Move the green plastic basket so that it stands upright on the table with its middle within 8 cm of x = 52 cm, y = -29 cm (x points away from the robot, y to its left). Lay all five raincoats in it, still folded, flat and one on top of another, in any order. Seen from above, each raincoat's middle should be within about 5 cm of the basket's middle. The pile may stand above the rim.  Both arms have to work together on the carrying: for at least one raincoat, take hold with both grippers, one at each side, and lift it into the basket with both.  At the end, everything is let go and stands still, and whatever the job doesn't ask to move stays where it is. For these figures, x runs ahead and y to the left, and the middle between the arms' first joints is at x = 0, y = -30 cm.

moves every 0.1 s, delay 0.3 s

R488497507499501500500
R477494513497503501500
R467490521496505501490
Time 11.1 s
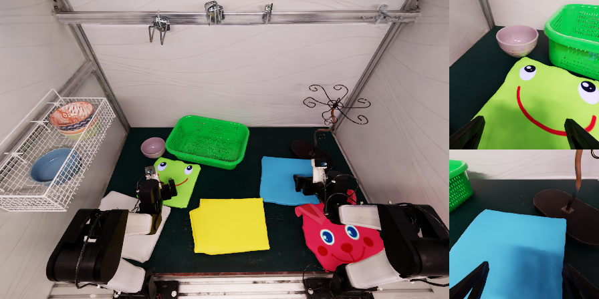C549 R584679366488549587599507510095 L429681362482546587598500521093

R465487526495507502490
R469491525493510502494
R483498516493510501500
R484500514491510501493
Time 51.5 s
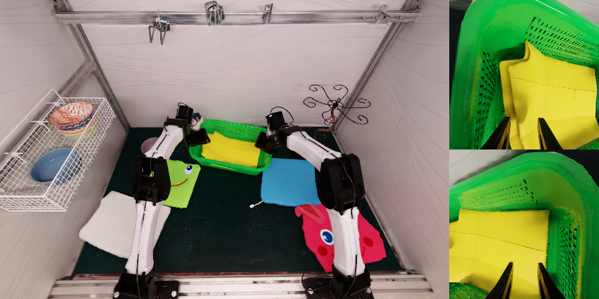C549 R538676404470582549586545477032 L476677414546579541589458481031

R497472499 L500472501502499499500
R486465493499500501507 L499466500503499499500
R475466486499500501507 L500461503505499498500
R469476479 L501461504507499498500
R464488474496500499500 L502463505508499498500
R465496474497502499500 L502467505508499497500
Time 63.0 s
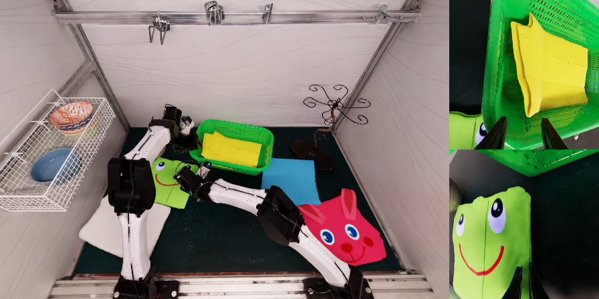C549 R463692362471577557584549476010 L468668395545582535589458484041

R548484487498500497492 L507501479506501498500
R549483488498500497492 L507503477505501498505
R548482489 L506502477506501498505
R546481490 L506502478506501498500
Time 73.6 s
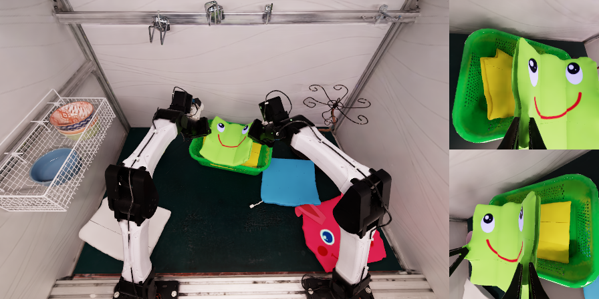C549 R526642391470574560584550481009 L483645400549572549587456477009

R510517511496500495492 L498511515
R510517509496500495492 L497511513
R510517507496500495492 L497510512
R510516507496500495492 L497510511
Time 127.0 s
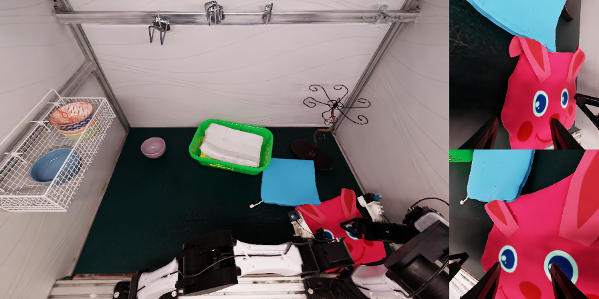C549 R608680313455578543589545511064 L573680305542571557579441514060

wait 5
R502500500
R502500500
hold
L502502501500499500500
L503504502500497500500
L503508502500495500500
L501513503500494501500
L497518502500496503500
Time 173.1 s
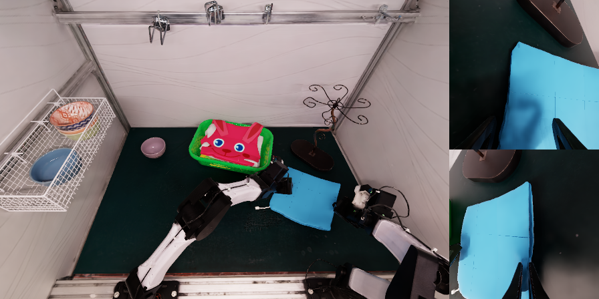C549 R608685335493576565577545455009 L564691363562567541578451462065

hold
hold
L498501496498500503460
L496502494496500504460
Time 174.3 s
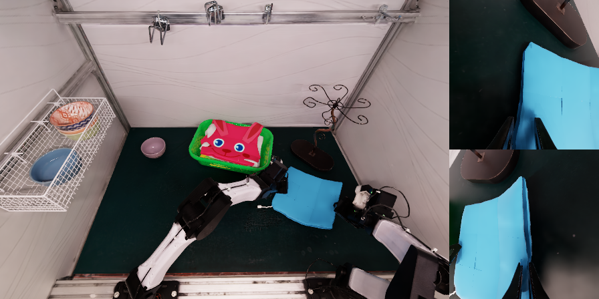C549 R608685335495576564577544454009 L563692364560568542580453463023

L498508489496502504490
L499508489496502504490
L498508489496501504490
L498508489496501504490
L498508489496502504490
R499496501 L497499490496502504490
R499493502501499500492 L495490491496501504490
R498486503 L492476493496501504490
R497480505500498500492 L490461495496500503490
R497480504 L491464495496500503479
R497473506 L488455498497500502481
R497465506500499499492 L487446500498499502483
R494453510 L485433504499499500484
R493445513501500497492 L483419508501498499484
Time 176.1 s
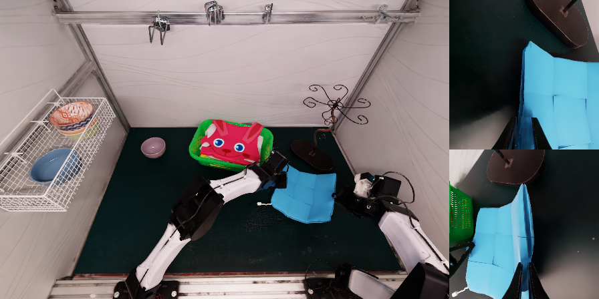C549 R601668341485575565579549462009 L557680364553575539584457468016

R495457515501503494492 L481417514505499494490
R501475508498505495492 L484429509505500494490
R496466513499504495492 L480421512506500493490
R500475510499505495492 L484430510506500493490
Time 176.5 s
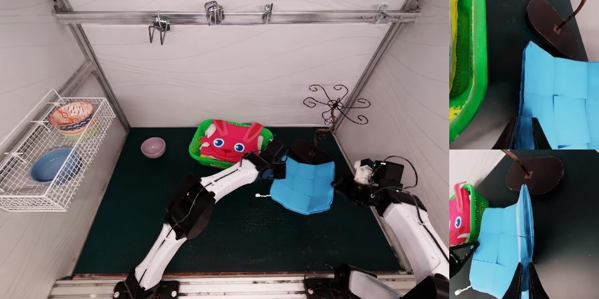C549 R597657344484574566579549464009 L553669367552576540585457470016

R492468517500504494492 L476422516507499493490
R498477513500505494492 L481430513507499493490
R490470520501504494492 L472422518508499493490
R498478513500505495492 L479430513508499492490
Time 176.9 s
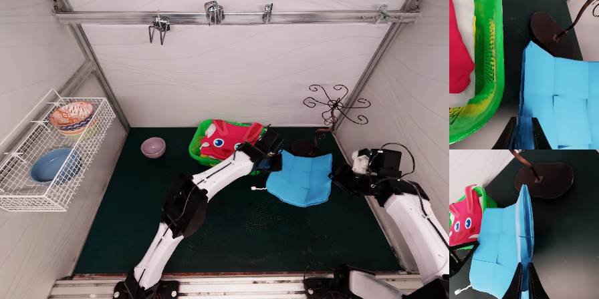C549 R593650348483574565580549465009 L549663370551576539586457471016

R493478518501505495492 L474429516509499492490
R488479520501504495492 L470432518509499492490
R484479524501504494492 L467431521509499493490
R492481519502505494492 L474435516510499492490
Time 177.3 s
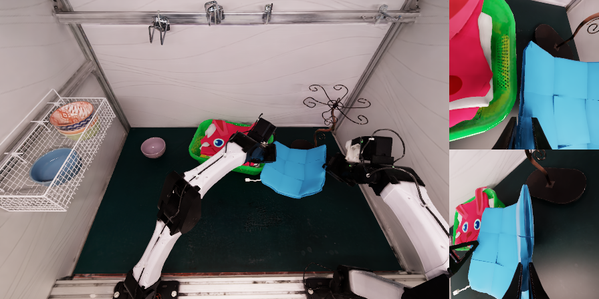C549 R586643354482574565581549468009 L541655375550576541586457473016

R493485519503505494492 L473437517511499492490
R488488521502505495492 L471443518510499492490
R481487527503504495492 L465446522510499493490
R477488532504503495492 L459449526511498493490
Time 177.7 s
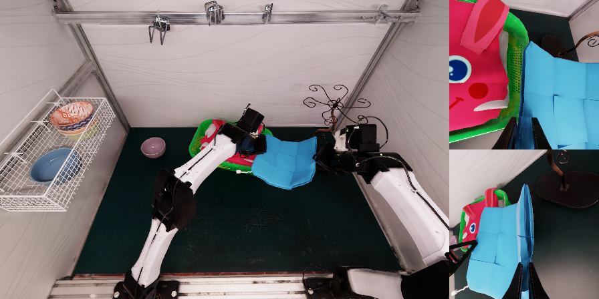C549 R579639360481574565582548469009 L534651381550576542586457474016

R478489532505504495492 L459448527512498493490
R478490532506504495492 L462448525513499493490
R477490533506504495492 L463448526514499493490
R477490534506504495492 L462449527514499493490
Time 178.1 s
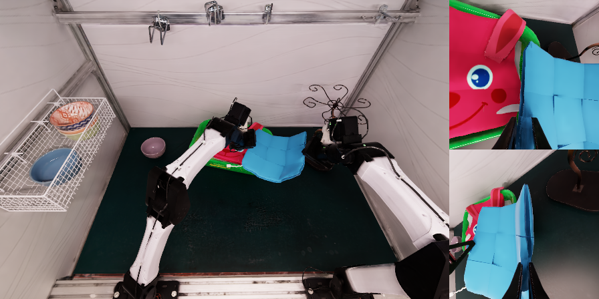C549 R568639368480574564583547471009 L522650388550575543587456477016

R478489535506504495492 L463449528514499493490
R478489535507504495492 L463449529515500493490
R477489535507504495492 L465450529515500493490
R478488535508505495492 L467451529515500493490
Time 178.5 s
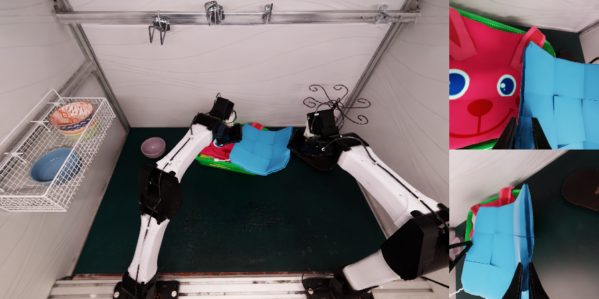C549 R558640376480574564584547473009 L511650395549575545587456479016

R478488537508505495492 L468454531514501494490
R480489535507505495492 L471460530513502494490
R483490532507505495492 L474468526511502495490
R488492524505505495492 L479473518509502496490
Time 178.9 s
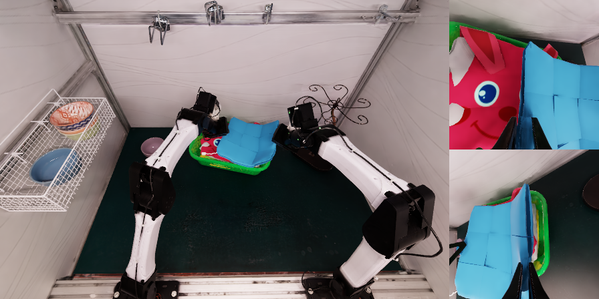C549 R547641385478573565585547476009 L499646403548572550587455480016

R493495519504505495492 L484473514508502497490
R498496517503506495492 L488470512509503497490
R500497515503506495492 L490469511508503497490
R501498513502506495492 L490471509508503497490
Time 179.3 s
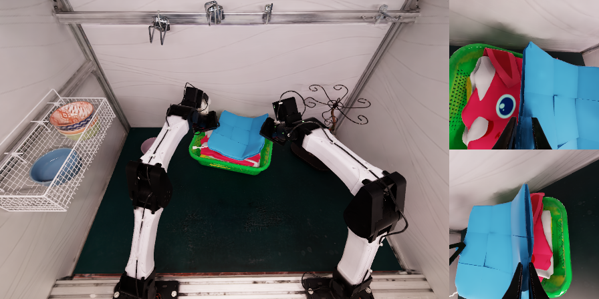C549 R538640394478570568585547479009 L490646411549569553587454480016

R503497512502506495492 L491472507507503496490
R503497511502505495492 L492473505507502497490
R504497510503505495492 L493472506507502497490
R504497511503505495492 L493471506507502497490
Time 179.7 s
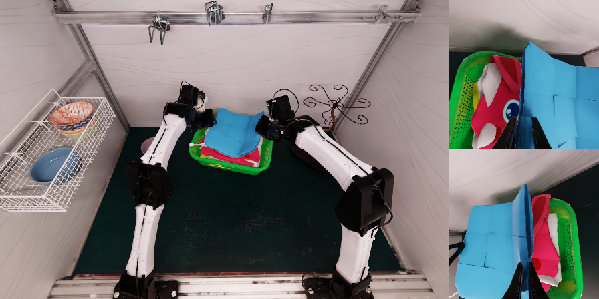C549 R534641397478570568585548479009 L486646414549568554587454479016

R504497511503505495492 L494471506507503497490
R505495509503505495492 L494472504507502497490
R507496506503505495492 L496472501507502497490
R509496505502505495492 L498472499507502497490
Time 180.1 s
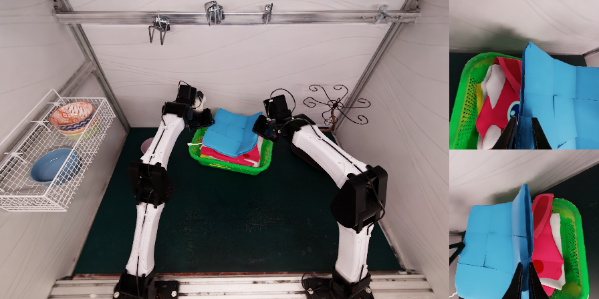C549 R533642399478570568585548479009 L485647416549569554586454479016

R509495505502505495492 L499468500508502497490
R510494506503505495492 L499460501510502496490
R510494506503505495492 L499457502511502496490
R510495506503505495492 L499458501510502496490
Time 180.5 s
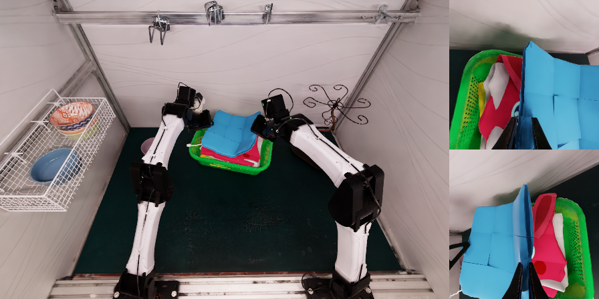C549 R531642399478570567585548479009 L483650416549570551587454480016

R509496506503505496492 L499461500509501497490
R506498504502503497492 L500469499507501498490
R505499503501502498492 L501483498504501499490
R503500502 L502498498
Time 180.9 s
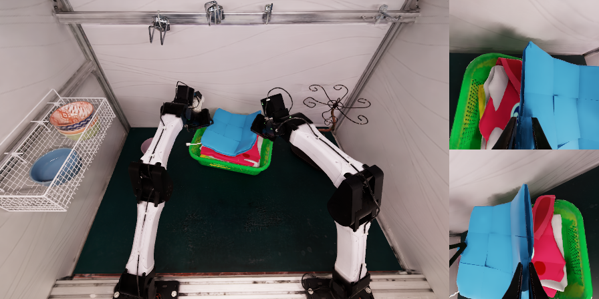C549 R532641399480570569586546478009 L483646417551567554586453478016

R502500502 L502509499
L501514499496500501490
L501514499496500501490
L501514499496500501490
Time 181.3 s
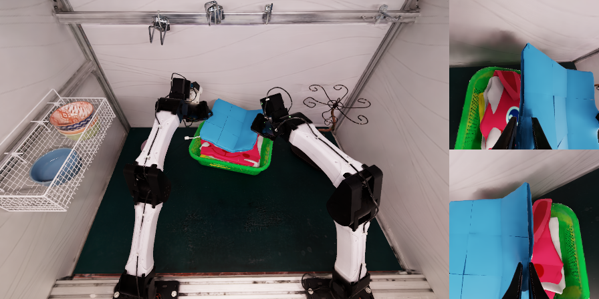C549 R533641400483570570586544477009 L483636417552561559584454473016

L501514499496500501490
L501514499496500501490
L500513499496500501490
L500512500496500501490
L500511500497500501490
R500498501 L500507499
R500498501 L499501499
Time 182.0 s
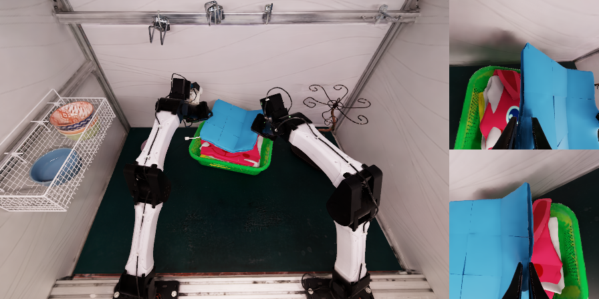C549 R533641400483570569587544477009 L483637417552562558584453474016

R500498502 L499496499
R500497502 L500493499
R500497502 L500493499
R498509504500500501492 L498505501500500500490
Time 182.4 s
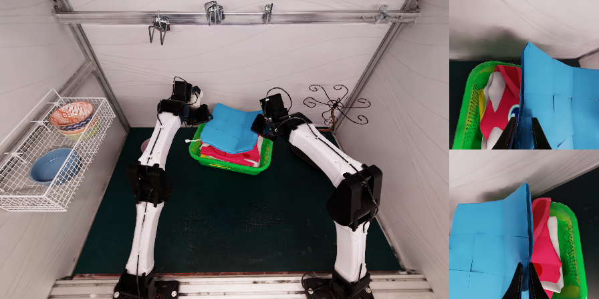C549 R533641400484571569587543476009 L483642417552565556585453476016

R496521506498501501492 L495517504498500500490
R496533506496500502492 L496526503497500501490
R498542506495501502492 L497529503497500501490
R500542504496501502492 L499531502497501501490
R502536504497501502492 L500522502499501500490
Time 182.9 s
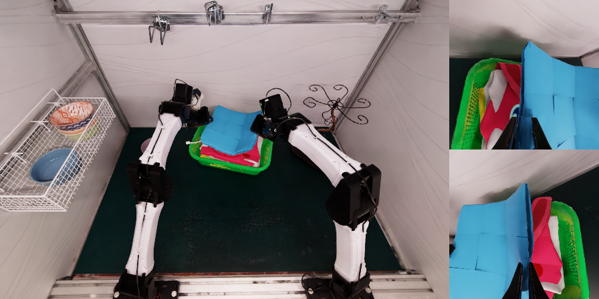C549 R532643400483571568587543476009 L483646417551566555585453477016

R503528505498502503492 L500513503
R502516505500502503492 L500505503
R501515503500501503492 L500501502502501499490
R503515503500502502492 L499495502
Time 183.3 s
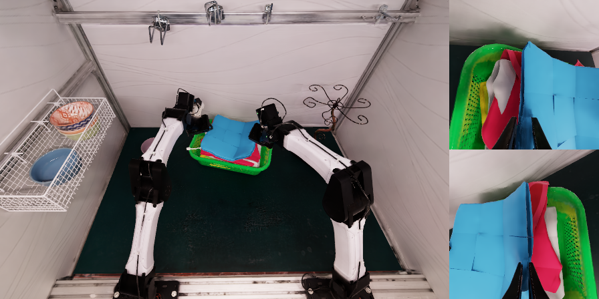C549 R532656400483575564587541474009 L482658417550571550586453480016

R504517502499502502492 L498498502501500499490
R503515502499502502492 L498501501
R503516501499502502492 L497504501
R504517501498502502492 L497507501
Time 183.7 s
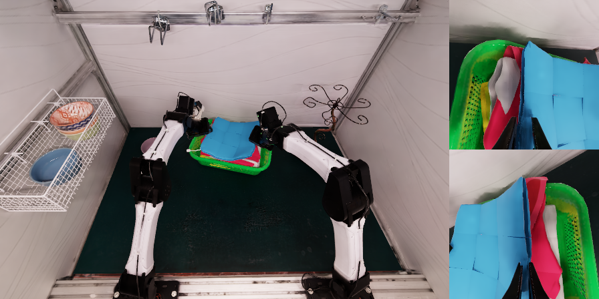C549 R533659401482575563587542474009 L481662418550571550586454479016

R504518500498502502492 L497509500498500500490
R503515500498502502492 L497508500
R501512500 L498506499
R500509500 L498507499
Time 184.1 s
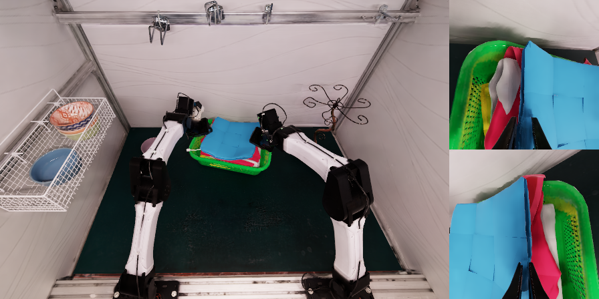C549 R534662401482576563587542473009 L481663419551570550586453478016

R500508500 L498507498
R500508499 L498508498
R500507499 L498508498
R500504499 L498508498
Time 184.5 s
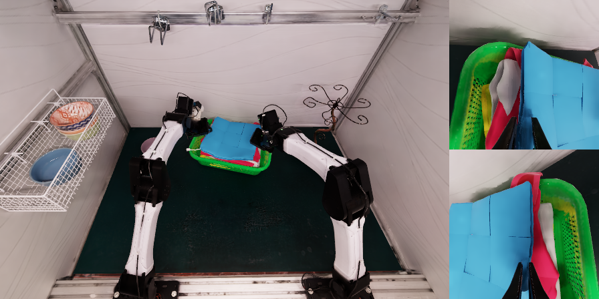C549 R534663401482576563587542473009 L481662419551569551586453478016

R500502500 L498507499
L499506499
L500506500
R502501500 L500508499
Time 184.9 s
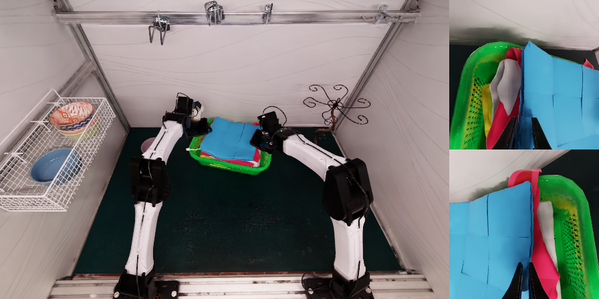C549 R534665401482576562586543473009 L481662419551570551586453478016

L500506500
L500505500
L500504500
L501504500
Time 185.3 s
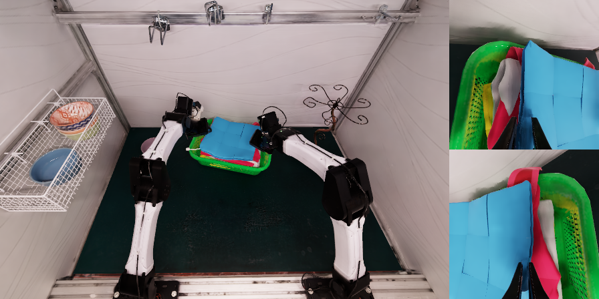C549 R534665401481576562586544472009 L480663419551570550586453479016

L500503500
L500502500
hold
hold
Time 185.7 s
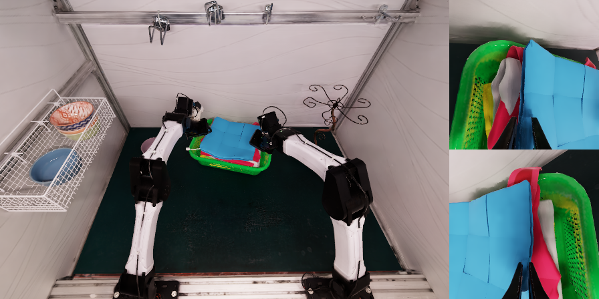C549 R533665401481576562586544472009 L480663419551570550586453479016

R501500500500500500524 L500501500500499500518
R501500500500500500524 L499501500500499500518
R501500499500499499519 L500501500500499500516
R493505491497495498500 L500496505503499499500
R488506488496493498500 L500493507505499499500
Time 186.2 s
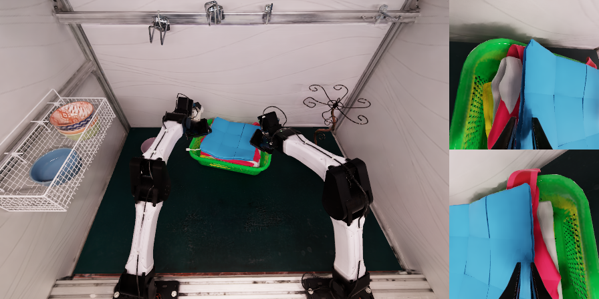C549 R535664402482575564584545470022 L480664418550572548586453480024

R488506488496493498500 L500492507505499499500
R490506489496494498500 L501490507505499499500
R494505491497496499500 L501487507505499499500
R498504495498497500500 L500488505504500499500
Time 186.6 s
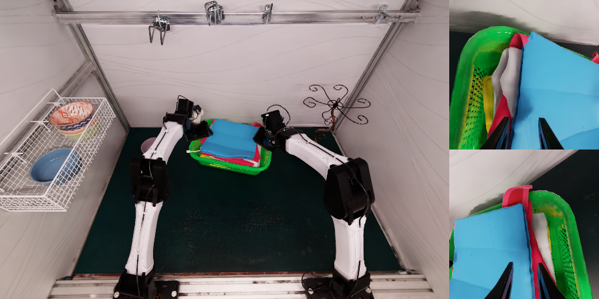C549 R537664404484574566583546469032 L480667417550573546586453481033

R500502497 L500490503
L500491501
R501497501 L500491501
R501497501 L500492501
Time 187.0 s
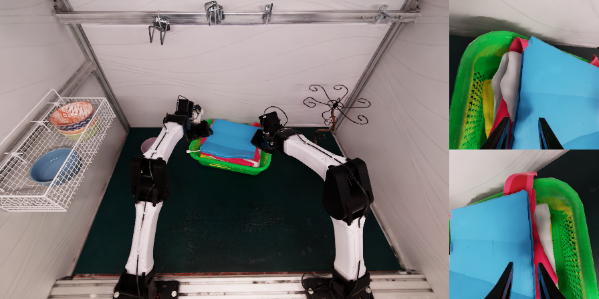C549 R535666402483576563585544471032 L480667418550572548586453481033

R501497501 L500492500
R500497501 L500494500
R501497501 L500496499
R500497501 L500496499
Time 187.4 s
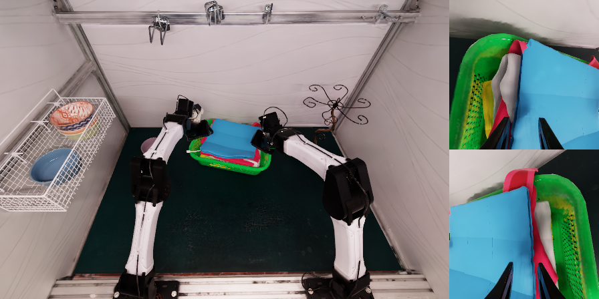C549 R535666401482576562585544472032 L480666418551571549586453480033

R500497501 L500498499
R500497501 L500498498
R500497501 L500498498
R500497501 L500499498
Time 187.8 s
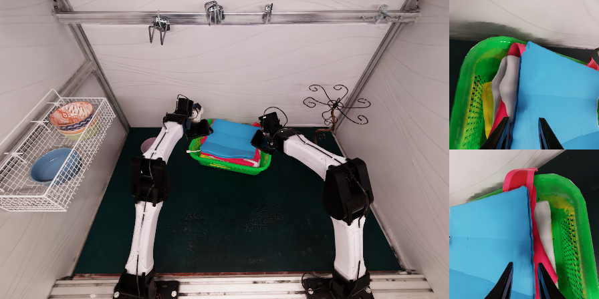C549 R535666401482576562585544472032 L480665418551571549586453480033

R500497501 L500498498
R500497501 L500499499
R500497501
R500497501
R500497501
R500497501 L500498500
R500497501 L500498500
R500497501
R500497500
R500497500
R500498500
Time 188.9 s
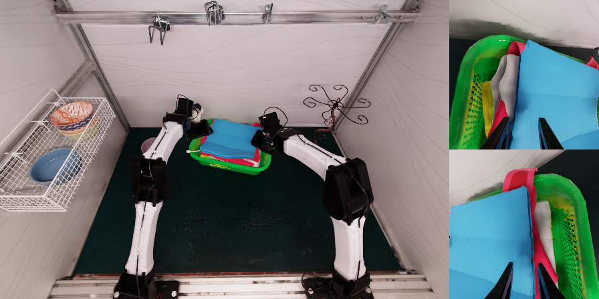C549 R535666401482576562585544472032 L480665418551571549586453480033

R500498500
R500488500 L500490500
R501479499 L500480499
R503463494 L498467495
R505451490 L495467490
R511453478 L490483476495499501500
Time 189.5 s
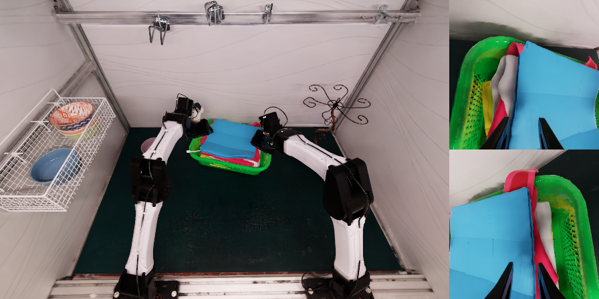C549 R535665401482576562585544472032 L480662418551570549586453479033

R515463468 L485496467493499502500
R514482469497500498500 L485513469491499502500
R515497467495500498500 L485502476
R514506470494500497500 L486499481
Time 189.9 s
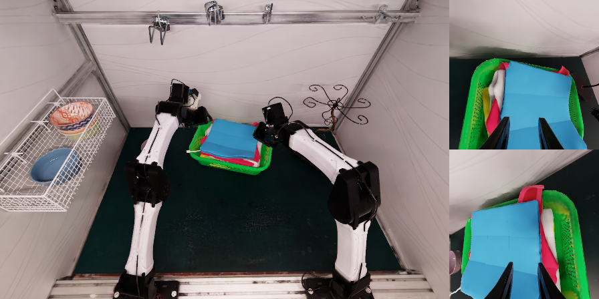C549 R536651399480573565585546473032 L480646415552568553585453477033

R515510469494500497500 L486502479
R510505479496500498500 L491501489
R509501483497500499500 L493502492
R508501486 L494506493
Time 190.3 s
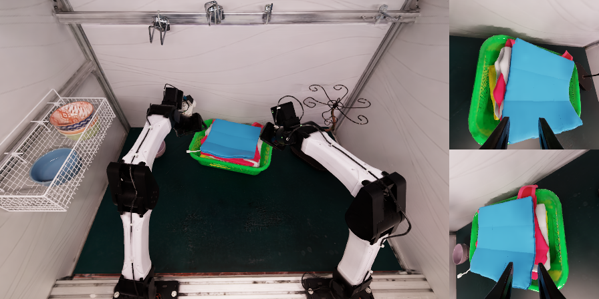C549 R540645389481574565585546473032 L475645404550572549586453481033

R509506485496500498500 L493510490
R508506485496500498500 L493508492
R508506487497500498500 L494506494
R507507488497500499500 L495506495
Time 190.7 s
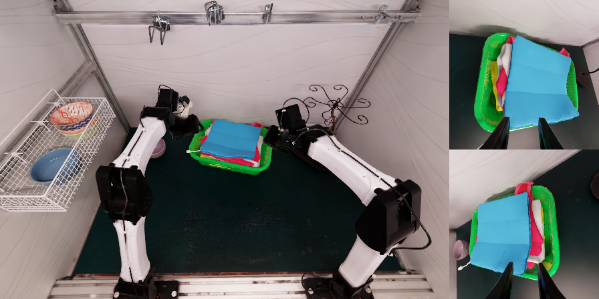C549 R542643384481574565585546473032 L472643399550571550586453480033

R507507489497500499500 L495508495
R507506490497500499500 L495509495
R506505492497500499500 L495509496
R504505494497500499500 L497510498
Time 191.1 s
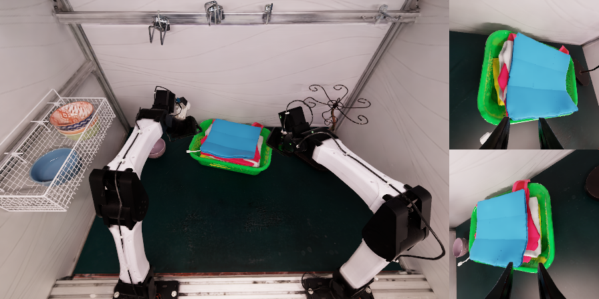C549 R544642380481574564585546473032 L471641396550570550586453479033

R503507496497500499500 L498510500
R503509496496500498500 L499511502
R503510496496500498500 L499512502
R503509497496500498500 L499512502
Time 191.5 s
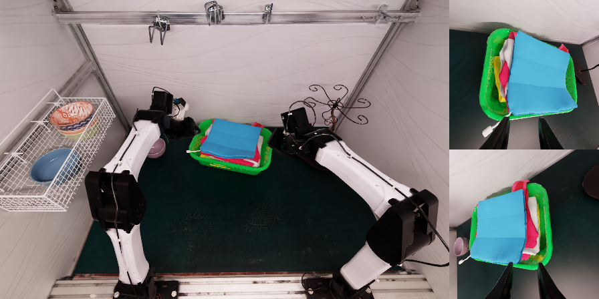C549 R545641379481574565585546473032 L470641394550570550586453479033

R502508498497500499500 L499510501
R502507499 L499507502
R501506500 L499504502
R500505500 L500503501
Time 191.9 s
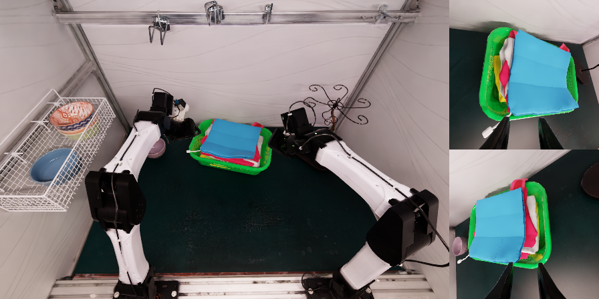C549 R545642378481575564585545472032 L470643394550571550586453480033

R499504500 L500504501
R499503500 L500504500
R499503500 L500504500
R499503500 L500504500
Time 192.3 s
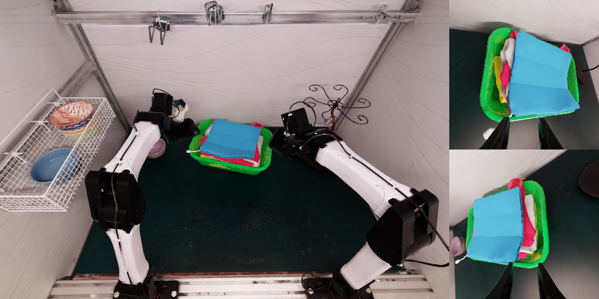C549 R546643378482575563585544472032 L469642395550570550586453479033

R499502501 L500504500
L500504500
L500504500
L500504500
L500504500
L500504500
L500503500
L500503500
L500502500
R499498501
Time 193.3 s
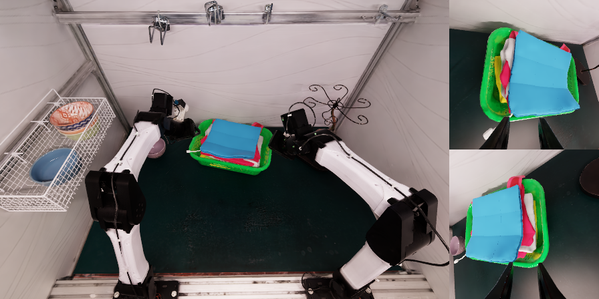C549 R545643377482576562585544471032 L469643395550570550586453479033

hold
R500498501
R500498501
R500498500
